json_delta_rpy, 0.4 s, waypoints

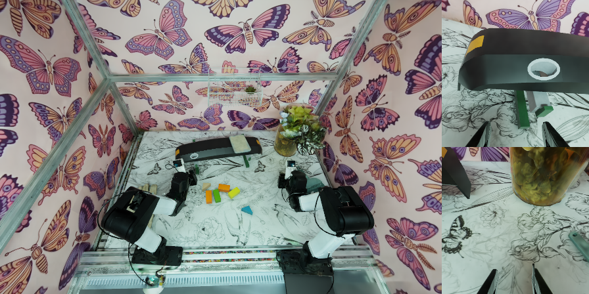R 401 -272 61, 88 1 -47, 3 -100 4, 36. L 369 230 101, 94 0 -35, 11 -96 27, 53. Camera -118 43 898, 63 3 -77, 5 -100 1

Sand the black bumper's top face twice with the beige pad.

{"right": {"position": {"x": 69.6, "y": 72.0, "z": 5.9}, "rotation": {"roll": -7.0, "pitch": -7.1, "yaw": 10.2}, "grip": 0.34}, "left": {"position": {"x": 7.0, "y": -110.5, "z": 53.0}, "rotation": {"roll": -31.9, "pitch": -10.6, "yaw": 19.2}, "grip": 0.54}}
